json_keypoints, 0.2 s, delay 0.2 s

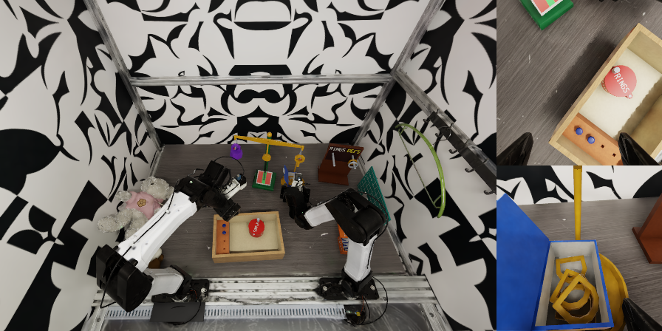R 418 -163 60, 90 -16 -40, -17 -99 3, 77. L 251 127 202, 28 -34 -90, -77 -64 0, 78. Camera -123 63 903, 62 -1 -78, -1 -100 0
{"right": {"points": [309.3, -143.4, 107.6, 425.9, -115.1, 58.8, 409.7, -211.0, 61.6]}, "left": {"points": [217.4, 167.8, 309.6, 212.9, 95.6, 202.1, 288.5, 157.8, 201.7]}}

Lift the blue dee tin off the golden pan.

{"right": {"points": [310.6, -141.3, 108.1, 426.0, -109.4, 58.4, 412.3, -206.4, 60.8]}, "left": {"points": [217.5, 167.8, 309.6, 212.9, 95.7, 202.1, 288.3, 157.7, 201.6]}}
